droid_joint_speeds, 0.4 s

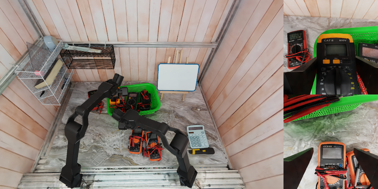R joints 54 113 89 -62 24 58, 283 -34 92, 36 -18 -92, -12 -98 15, 86. L joints -26 125 114 -51 -21 -28, 504 123 151, 57 13 -81, 14 -99 -6, 64. Camera -116 -59 907, 63 -1 -78, -1 -100 0

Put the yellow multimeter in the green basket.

[0.00, 0.00, 0.00, 0.00, 0.00, 0.00, 0.00, -0.01, 0.13, 0.18, -0.06, -0.01, -0.02, 0.73]
